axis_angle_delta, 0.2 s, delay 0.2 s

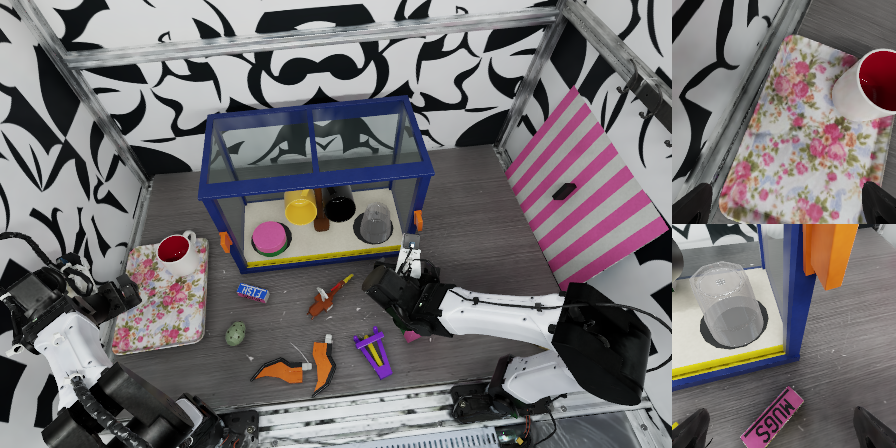R 289 -147 120, 82 -20 -53, -23 -97 2, 94. L 265 496 153, 59 15 -80, 38 -92 10, 94. Camera -93 30 889, 56 -4 -83, -10 -99 -3

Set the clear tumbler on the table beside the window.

right position: 4.3 7.0 0.4; rotation: -0.01 -0.96 0.29 16.6; gripper: 9.5
left position: -5.8 2.0 2.7; rotation: 0.04 0.39 0.92 24.4; gripper: 9.5
